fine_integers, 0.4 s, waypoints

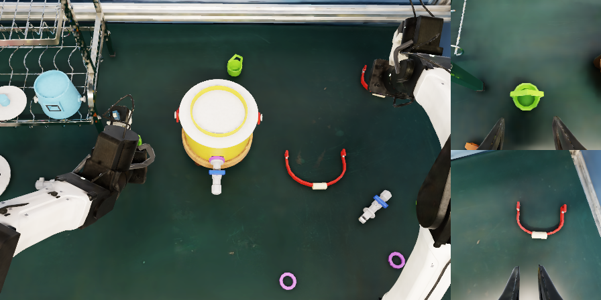R 518 -398 106, 51 -12 -85, -24 -97 0, 21. L 384 154 49, 70 -8 -71, -10 -99 1, 51. Camera -4 4 866, 43 -6 -90, -3 -100 5
51827,-39752,10626,29439,-3540,8374,2096,38373,15386,4874,28576,-1412,11784,5096

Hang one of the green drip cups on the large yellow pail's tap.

53472,-44695,7367,29016,-4283,8720,2244,38373,15386,4874,28576,-1412,11784,5222
